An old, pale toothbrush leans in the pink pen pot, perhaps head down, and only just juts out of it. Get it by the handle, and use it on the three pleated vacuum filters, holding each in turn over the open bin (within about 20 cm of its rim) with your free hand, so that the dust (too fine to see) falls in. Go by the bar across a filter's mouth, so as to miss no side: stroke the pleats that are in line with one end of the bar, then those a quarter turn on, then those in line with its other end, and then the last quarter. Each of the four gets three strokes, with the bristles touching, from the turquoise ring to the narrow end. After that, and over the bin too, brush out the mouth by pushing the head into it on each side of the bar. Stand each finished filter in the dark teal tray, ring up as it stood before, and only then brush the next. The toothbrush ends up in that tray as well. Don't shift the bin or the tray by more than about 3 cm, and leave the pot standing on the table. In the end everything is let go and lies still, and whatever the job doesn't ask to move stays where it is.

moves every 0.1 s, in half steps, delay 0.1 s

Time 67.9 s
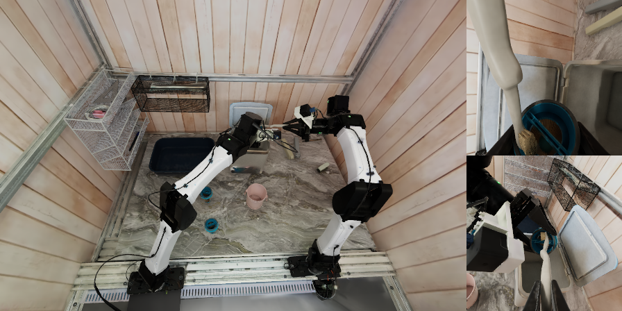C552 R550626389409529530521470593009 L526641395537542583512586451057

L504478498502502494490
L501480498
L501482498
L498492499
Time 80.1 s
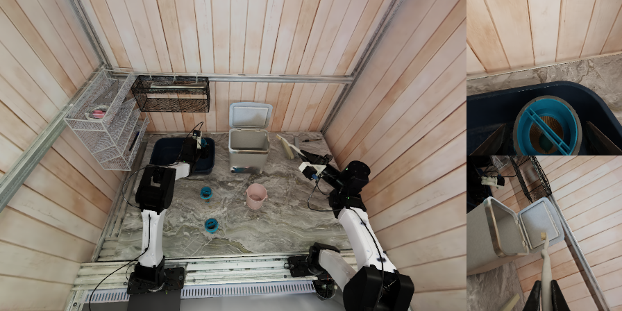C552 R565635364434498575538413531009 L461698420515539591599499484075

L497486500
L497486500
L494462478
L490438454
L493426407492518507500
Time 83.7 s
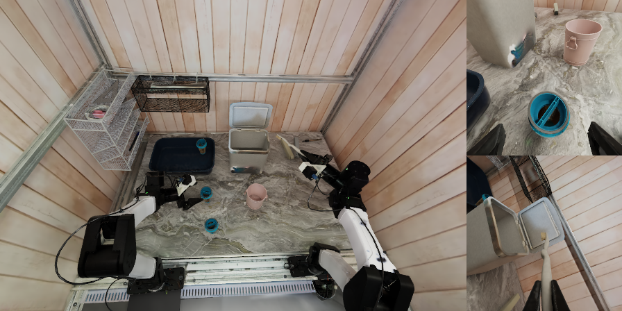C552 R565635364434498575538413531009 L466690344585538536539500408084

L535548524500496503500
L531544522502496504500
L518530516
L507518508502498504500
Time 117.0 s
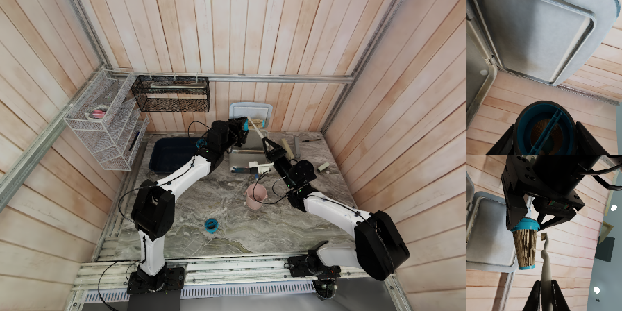C552 R530631374447475581480411460009 L516635397559508580480405525056

R518504509501508496492 L476494512498504496490
R521500509503508500492 L461490518503504500490
R527498511502510501492 L452488523
R524498508502508501492 L452490523504500501490
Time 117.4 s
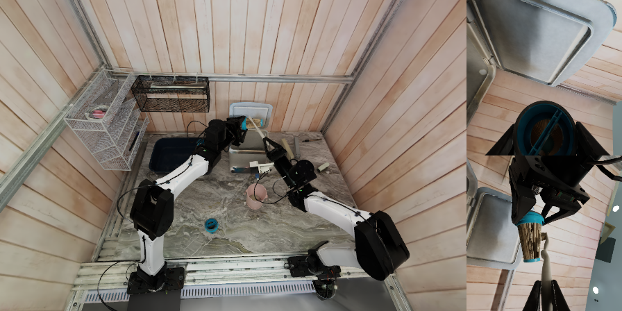C552 R531632375448476582477411460009 L515634398561508579478406526056

R516498505 L460494520503498502490
R504492495504496505492 L475500513504496508490
R493484487503490510492 L483506509503494512490
R482484481504486511492 L499510502502492514490
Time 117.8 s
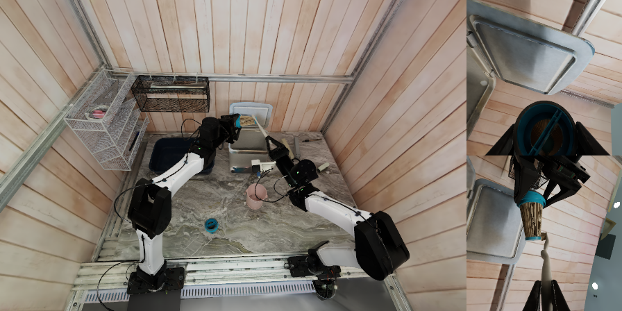C552 R534631377451475583477411460009 L509634401559508580479406525056

R473486476503484510492 L511514496500490513490
R473500479500486503492 L521512489497492508490
R469516484495488496492 L537510481493496502490
R478526493493496490492 L540500478492504494490
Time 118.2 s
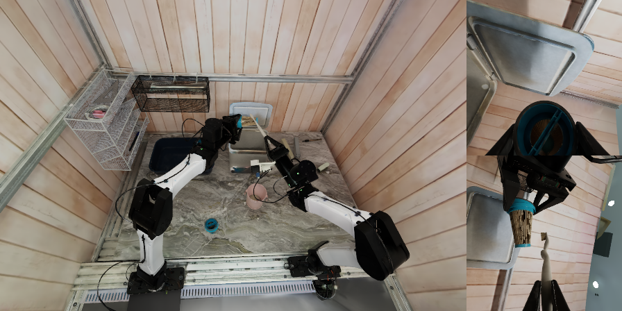C552 R532629375448472581483411458009 L510635401556508582482404522056

R484536498492500484492 L535490477493508487490
R496538505492506481492 L512486491494506485490
R507536510495510481492 L493484502495506484490
R514520511499510489492 L481488508497504490490
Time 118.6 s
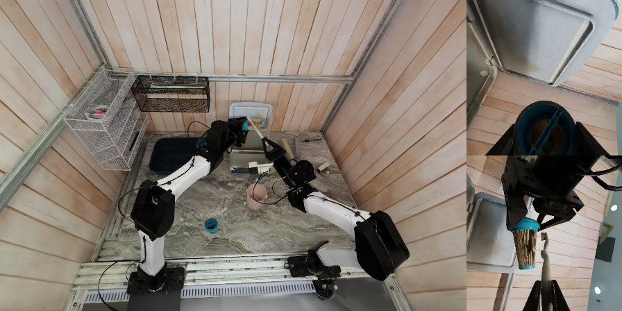C552 R530632375447476581479411460009 L516634397559508580479405525056

R521504509501508496492 L477492510498506496490
R523500510501508498492 L464492518501504498490
R527498511503510500492 L452488523503502500490
R522498507503508500492 L452490523
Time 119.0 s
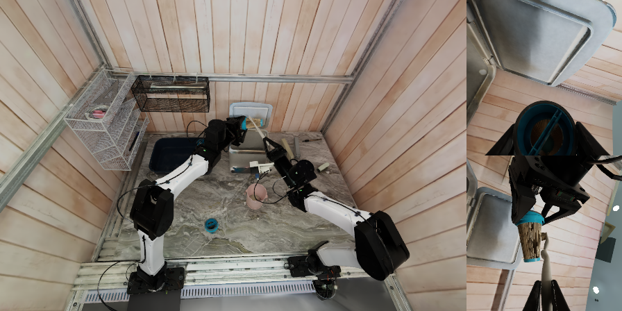C552 R532632376449476582477411460009 L514634398561508579478406526056

R516498505502504501492 L457492520503498502490
R505492496504498505492 L473500512504496508490
R494484488503492510492 L485506509503494512490
R491486485503490510492 L487512507504492518490
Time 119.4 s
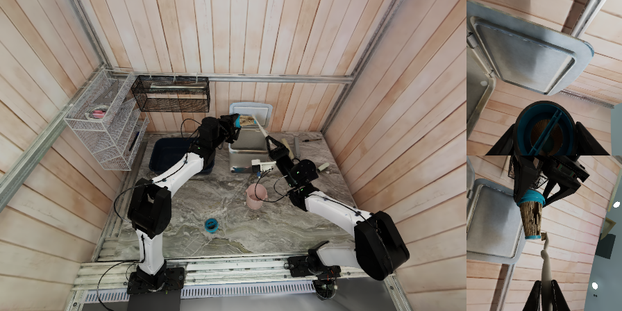C552 R534631377451474583478411460009 L508634401559508580479405525056

R490488487503490510492 L484518508503492522490
R498516460490488503492 L492516504521494561490
R503546434477486497492 L501510498539496598490
R515568428433470509492 L511506496551504630490
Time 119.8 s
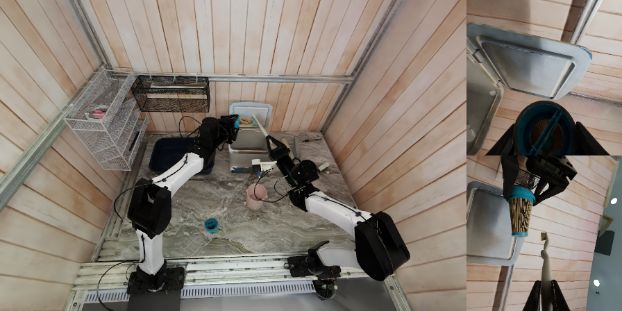C552 R534629376450473582482410459009 L507636402556510582488403520056

R522578439392456523492 L516500495558512648490
R527572478368456537492 L512500497557518655490
R528572504355462545492 L507514500553518657490
R518570509354468552492 L505530504549518656490
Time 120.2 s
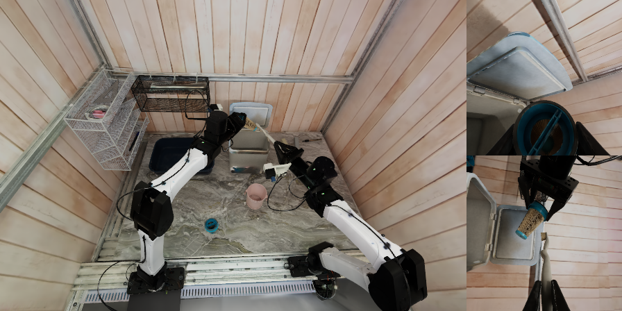C552 R542629370441495580499400493009 L512631400550519585555418486056

R516568502357476554492 L508542503546518657490
R514556495362484558492 L508546503545520658490
R516538492367490559492 L509540505545522655490
R516530492370496561492 L508540503545524655490
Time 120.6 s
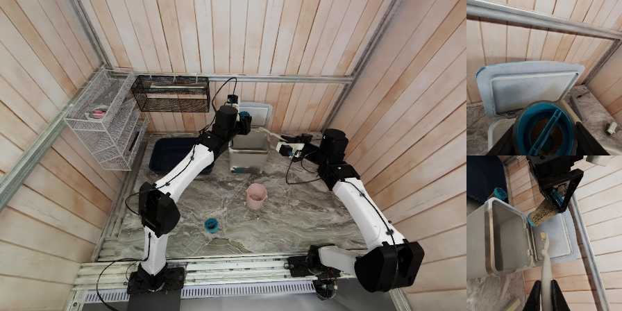C552 R549631378433524571523417550009 L515631399542527587591480463056

R516526489371500563492 L508544503542526656490
R513526487370504564492 L506552502537528655490
R511520486370508567492 L509558502531530653490
R511516489372510568492 L510554500525528632490
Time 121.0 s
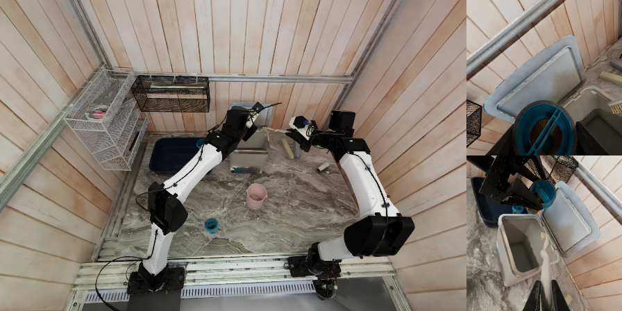C552 R555630385428538557545463581009 L517633399533532589573551455056

R511512489372512571492 L512548501518524612490
R510506490374514575492 L504528505508512559490
R510502490376516576492 L495510509501502516490
R509498495378516577492 L490506510
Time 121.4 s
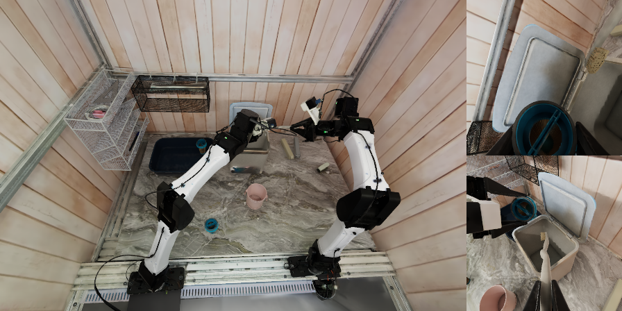C552 R561630391421541545557523579009 L520637398528536589536582456056

R510490500382516578492 L491506508496496495490
R511492509403514567492 L495506506496496495490
R511492511423512557492 L495506506496496495490
R471482495463506535492 L495506506495496496490
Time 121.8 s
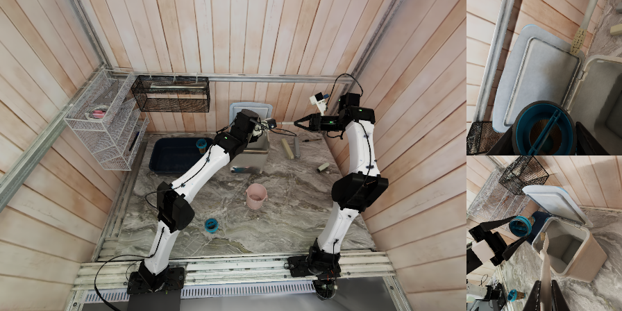C552 R565631397415536538552567553009 L520637398528536589536582456056

R432470480498500516492 L495506506495496496490
R406466455507496508492 L495506506
R396450438514494505492 L495512506
R437458444508494506492 L495518506
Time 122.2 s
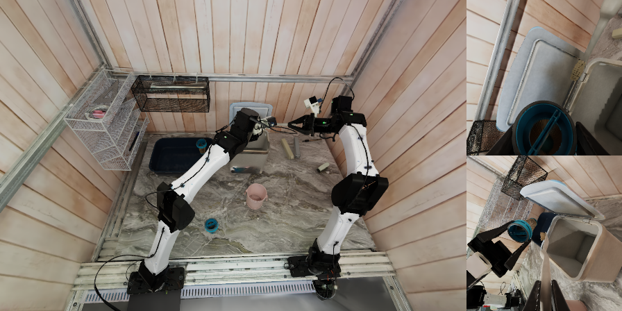C552 R557632396413533537547579540009 L520635398528535589539581456056

R479486459498494506492 L496518505
R499504482494496505492 L499510502
R503516487489496504492
R498516486489494504492 L500492497
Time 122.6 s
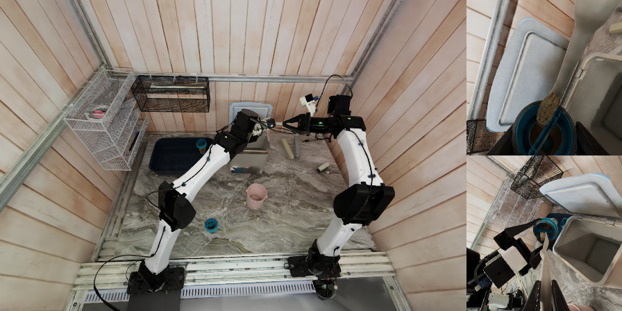C552 R551627391412530537545577545009 L519638399527538588538580454056

R497516485489494504492 L501492498
R497516485492494504492 L500492500
R498514486492494504492 L500492500
R497514488494494505492 L500492500
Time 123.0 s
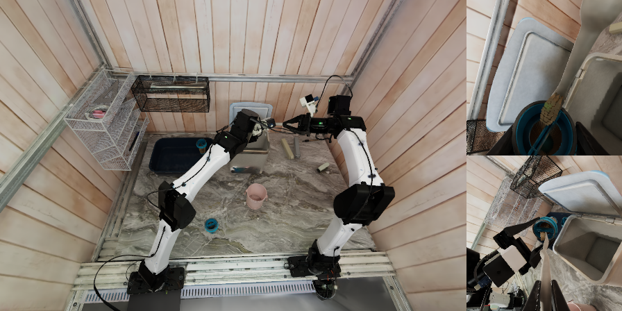C552 R552627391412531537545578544009 L519638399527538588538580454056

R496510489495494504492 L501494498
R496508492496496502492 L500496500
R498502496 L500496500
L500496500
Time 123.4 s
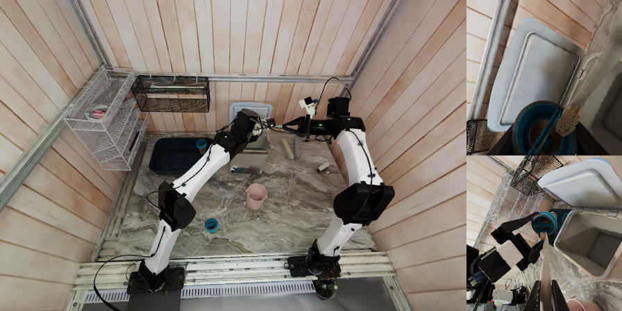C552 R551629389411531534544580542009 L519638399527538589538580454056

L500496500
L500496500
L501496498
L501496498
L500496500
L500496500
L500496500
L500496500
L500496500
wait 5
R498494496495500504492 L504492495504496501490
R495492494488500509492 L509486492508492503490
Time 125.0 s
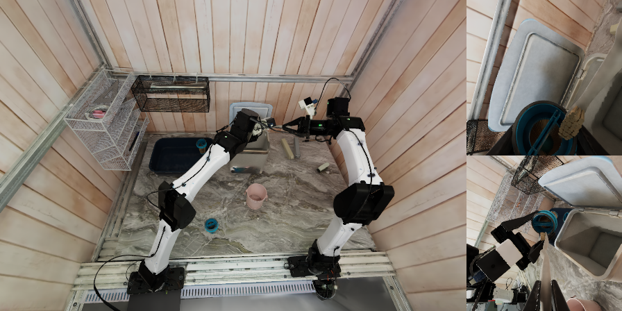C552 R551629389411530533543580542009 L519638399527538589538580454056

R495494494494498508492 L517482488512494501490
R496494492501496506492 L529478482511498499490
R496494492505494504492 L539482479510502497490
R495494491508492503492 L538486476508502499490
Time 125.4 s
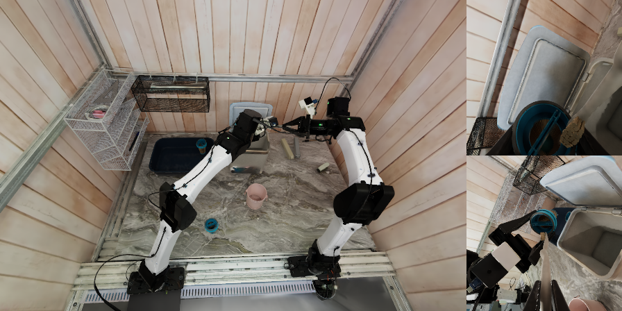C552 R551629389410529533541581541009 L520635398524534591539582459056

R496494492508492503492 L537486475508502499490
R495496494506494502492 L535486477508504499490
R496498495503496502492 L530492480504504498490
R496500495 L528498484501506498490
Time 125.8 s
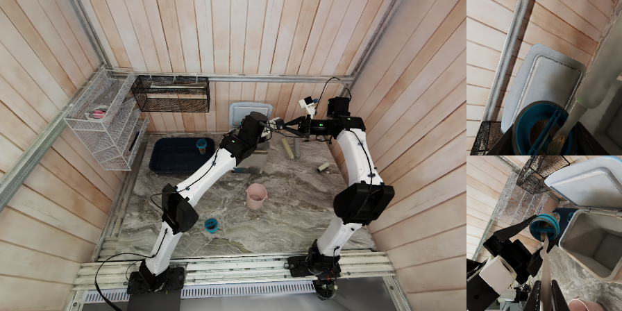C552 R551628388409528531540580544009 L526633395526530592539584462056

R500504500498500499492 L504510495497504500490
R502506501497502498492 L481522508492500504490
R500506500 L487518507493500502490
R500504500498500499492 L498512499496502502490
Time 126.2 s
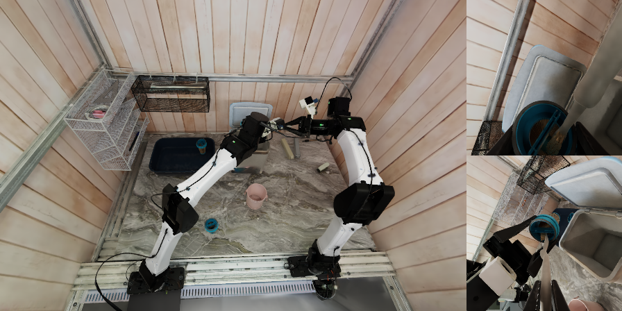C552 R551628388409527531540580544009 L526633395526530592539584462056

L501512496
L505512494
L504512495
L504512495
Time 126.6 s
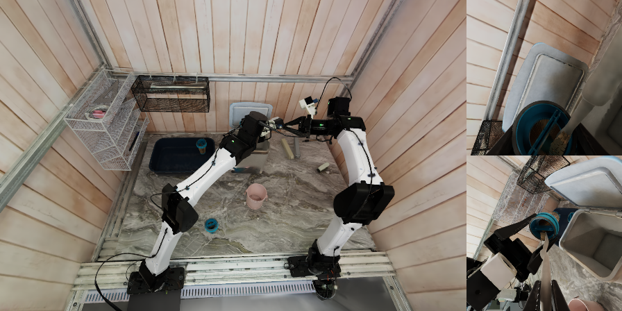C552 R551628388409527531540581544009 L525633396525530592540584462056

L504512495
L504512495
L502512497
L500512497
L500510497
L501508498
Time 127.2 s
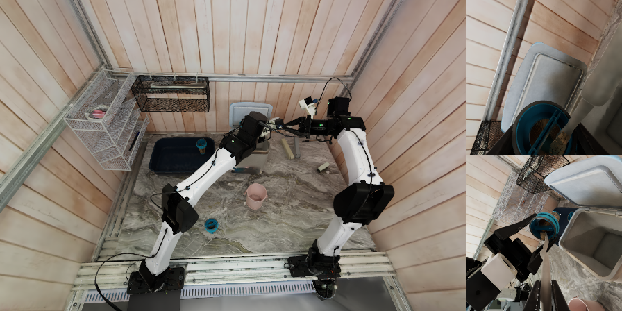C552 R551628388409528531540581544009 L525633395525530592539584462056

hold
hold
hold
R502502501498502499492 L471512508495490504490
R503504502497504498492 L444522517492480507490
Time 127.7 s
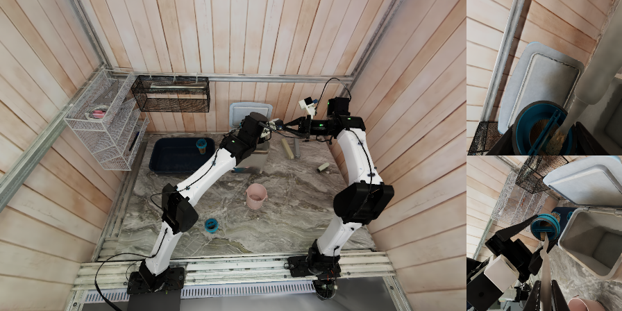C552 R551628388409528531540581543009 L525635395526532591538583460056

R504508505492506497492 L444530520487488507490
R505508506487510497492 L446534524484496505490
R505506504486508499492 L453530522486500502490
R505504504487508500492 L464520518490502500490
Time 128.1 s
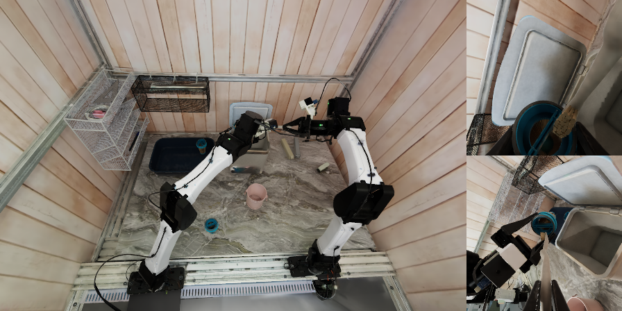C552 R552629389411531533543581540009 L518638398521538590537583457056

R502502501492506501492 L478512509493502500490
R502502501492504501492 L488502503
R503504502489506501492 L501508488491504498490
R504508505484510501492 L511518479487506500490
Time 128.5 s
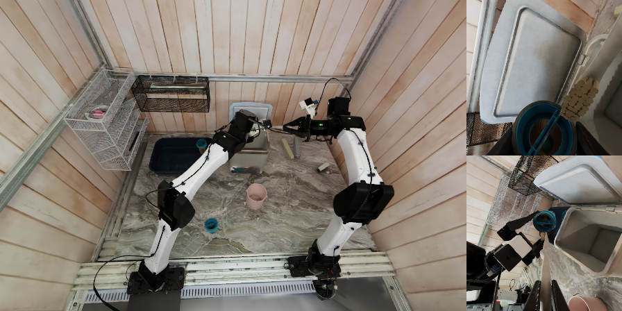C552 R552630389411532534544582537009 L515641400521541589536581454056

R505508506484510501492 L519522472486508499490
R505508506484510501492 L524518468485508496490
R503504502492506501492 L524500475495502494490
R500500500499500502492 L523482483503498492490
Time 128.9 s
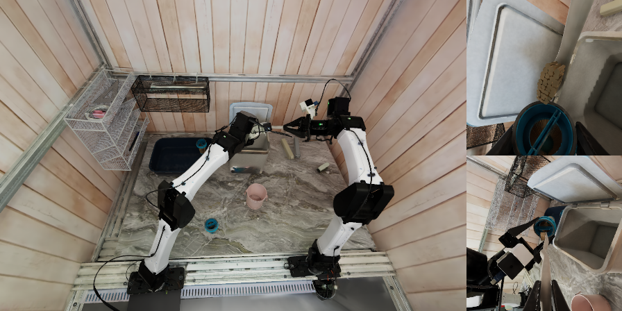C552 R553631390413534535545584529009 L516645398523548585533578447056

R498496496503496502492 L524472488509494492490
R496494495506494502492 L522468491512492491490
R495494494508494503492 L522464491515492491490
R495492494508492503492 L523460493515492491490
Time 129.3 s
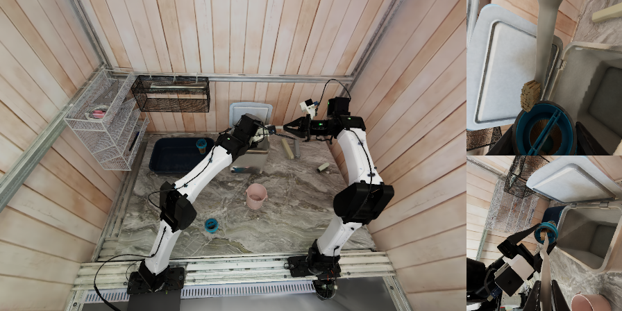C552 R553631390413534535545584530009 L520645395524547585533578447056

R496494495509494502492 L526462489513494490490
R498498499507496500492 L525466487511496489490
R496494495509494502492 L523458493514494488490
R493490492513490503492 L522450497520494487490
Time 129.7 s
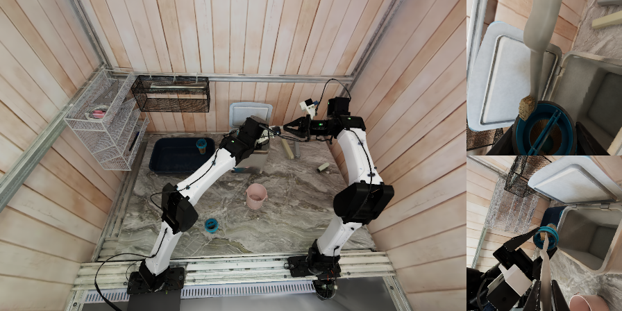C552 R553631390413534535545583532009 L523644393524545586534579449056

R493490492513490503492 L530446493520496487490
R492490491512490504492 L536446490521498486490
R493490492509492505492 L530458488516500489490
R495492494506494505492 L522466491512500491490
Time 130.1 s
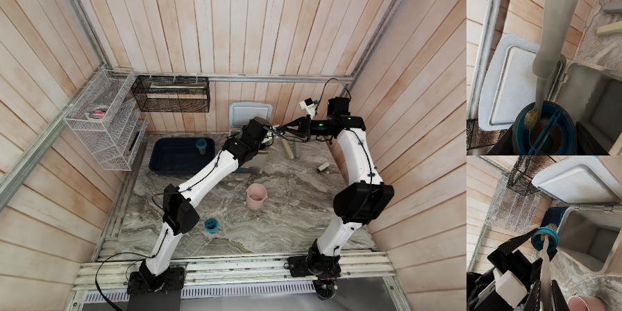C552 R552630389412533534544582537009 L526641391523540589536581454056

R497498498502498501492 L500482503503500492490
R500502500497502500492 L483498512496502495490
L487492510499500494490
R498500499499500502492 L498486503
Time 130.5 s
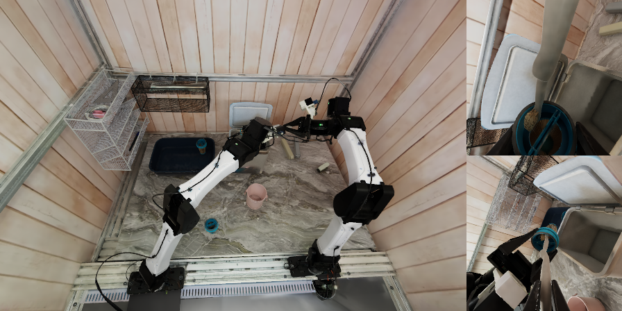C552 R552630389412532534544582537009 L526640392523539589536581454056

L499486502
L501484498
L502486501504498495490
L502488501
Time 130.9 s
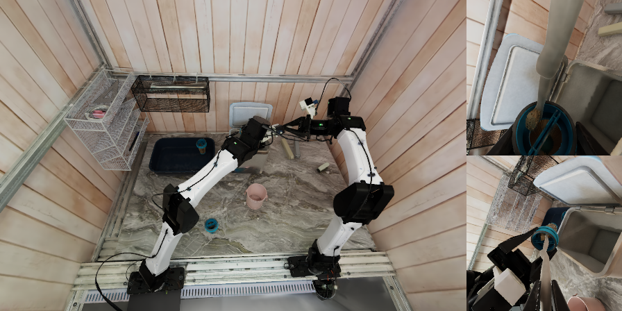C552 R552630390412532534544582537009 L526640392524540589536581454056

L500488503
R498498496 L499488504
R498496496 L500488503
R498496496 L500488503
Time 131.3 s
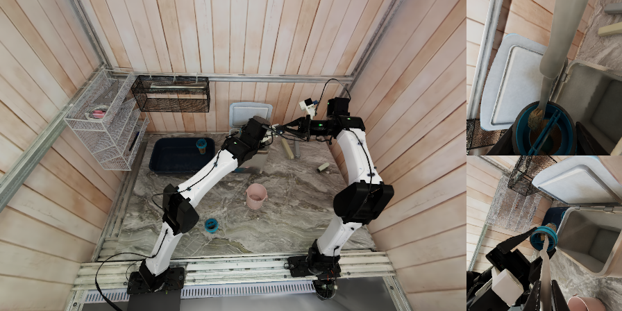C552 R552631390412532534544582536009 L526640392524540589537581454056

R498494496 L500488503
R498496496 L500490503
R499496494 L500492503
R501496496 L500492503
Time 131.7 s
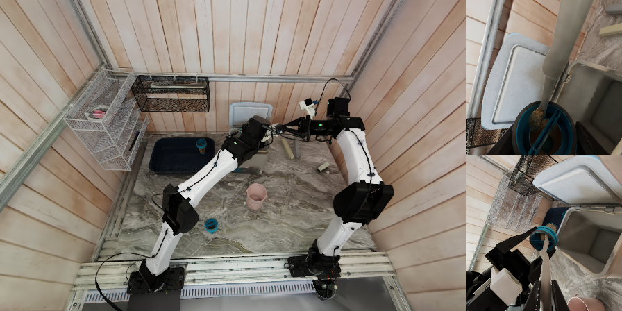C552 R552630390411532534544582537009 L526640392524539589538581454056

R501496496 L502492501
R501496496 L502494501
hold
L500504500
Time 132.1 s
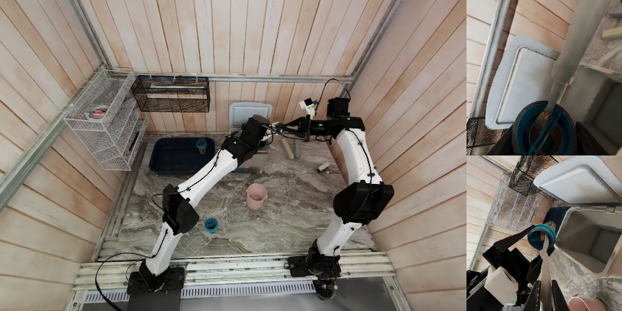C552 R552630390411532534543582537009 L526638392524538590539581456056

L500504500
L500504500
L500504500
L501504498
L501504498
L500504500
L500504500
L500504500
L500504500
R502502501492504501492 L483524502489504504490
R503504502483508502492 L468544506480506507490
R505506506482512501492 L457548513477506507490
R507506510484512501492 L445546519478504509490
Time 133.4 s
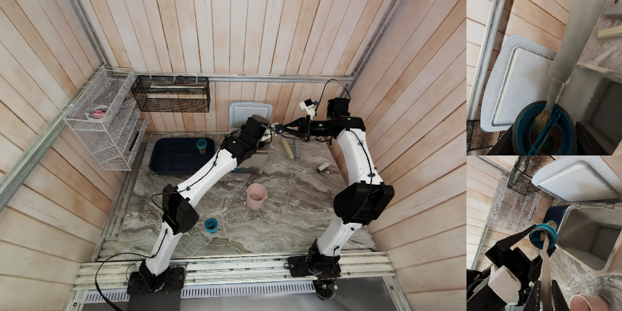C552 R552631389412533534544584533009 L525640393526541588537579452056

R506504512490510500492 L448538518481502508490
R506502512493510500492 L461532511485504509490
R504502508497506498492 L478524503488504506490
R504502505 L487514500493504502490
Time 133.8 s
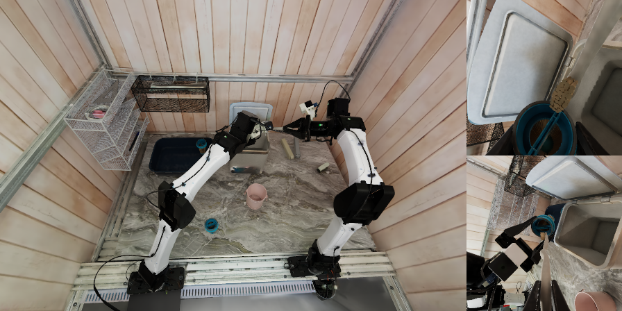C552 R552631389413534534544586526009 L516643397523547585537577448056

R531506522507502498492 L472494501496498489490
R558508539514500498492 L450478502499490474490
R579490538561514483492 L404466504499480459490
R588484533599526470492 L372444505501472443490
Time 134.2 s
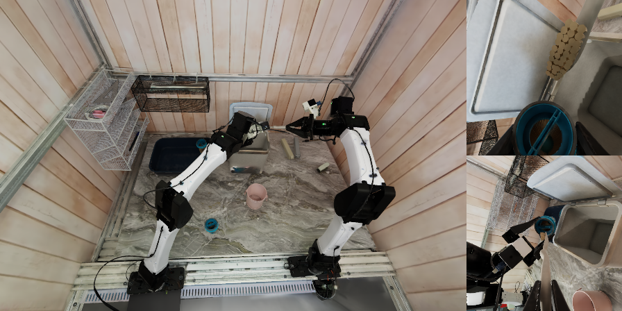C552 R555630389413535535545585528009 L514646398524549584540574446056

R563476477618538467492 L350434511506466434490
R544428443640544466492 L347442516505464431490
R527424415639544473492 L352472522505466431490
R526444397632546483492 L358500530502468431490
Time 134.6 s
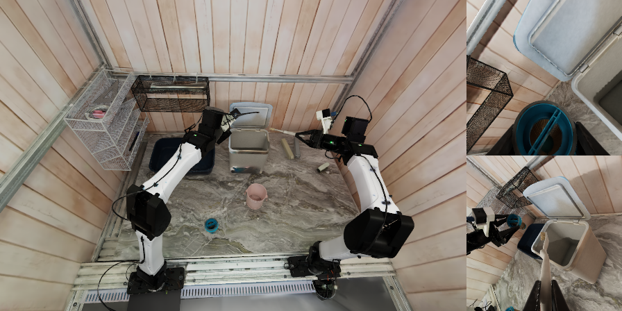C552 R565633383423528557559565548009 L490641400519544588567560456056

R519488406601538490492 L366546543500468434490
R514510423575530497492 L375574555499468436490
R513510467542518502492 L387586559502470438490
R512504507513510503492 L394586565507470442490
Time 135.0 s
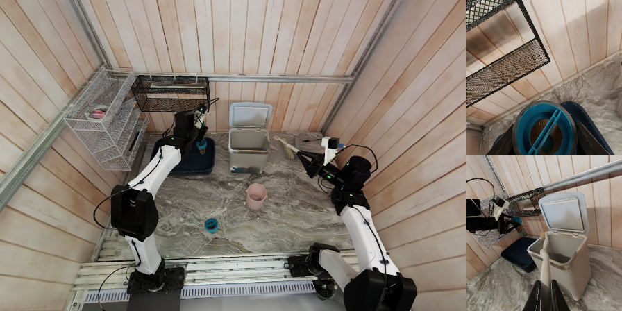C552 R564636363433502574570533563009 L461648407511539591592532476056

R515498524503508502492 L404604565507474448490
R516504522499508504492 L408622563505476451490
R514498518500508503492 L424632550504482462490
R515496517503508502492 L436630541505484471490
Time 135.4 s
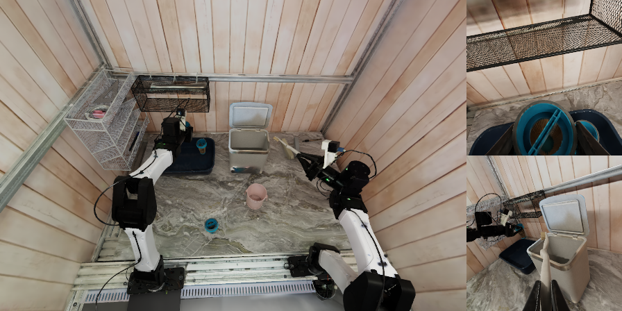C552 R564637363433500574570532564009 L446661415504535594599511491056

R513496515503508502492 L462630524503492482490
R512496517503508502492 L480632513500496493490
R511496516503508502492 L500612500496502499490
R510496513502506501492 L512592494490504500490
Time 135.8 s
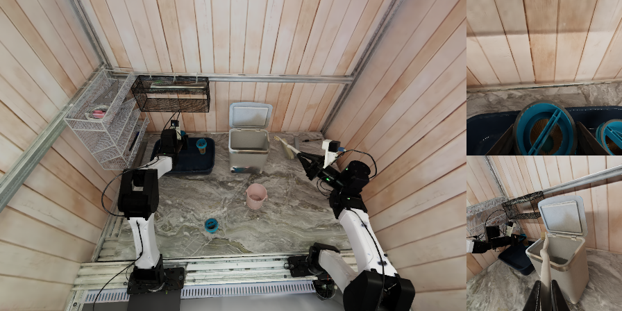C552 R565636363434499575571532563009 L437683420500535594600500500056

R507496508 L510566493493504500490
R503496502 L509550495
L505556494
L506566492493502500490
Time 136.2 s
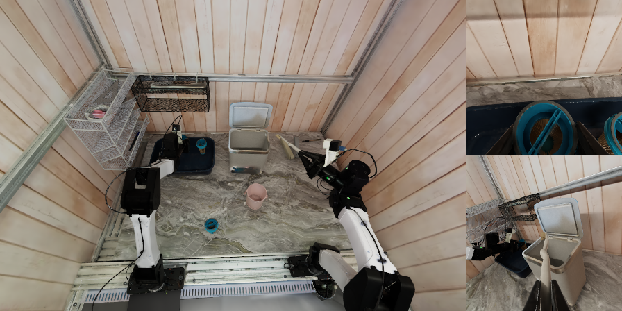C552 R566636365436499577572532561009 L437689420500535594600500500056

L506574489492502501490
L506572489492502501490
L505552491492502501490
L505532494494502501490
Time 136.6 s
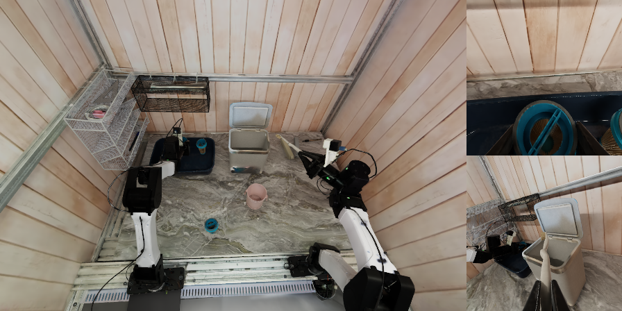C552 R566636365436499577572532561009 L437693420500536593600500500056

L505524494
L505524494
L505524494
L505524494
L505522494
L505524494
L504522495
L504516498
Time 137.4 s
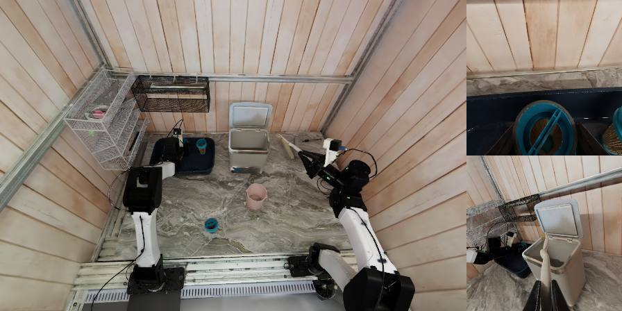C552 R566636365436498577572532561009 L437695420500537593600500500056

L504510498
L503504500
L501504498
L501504498
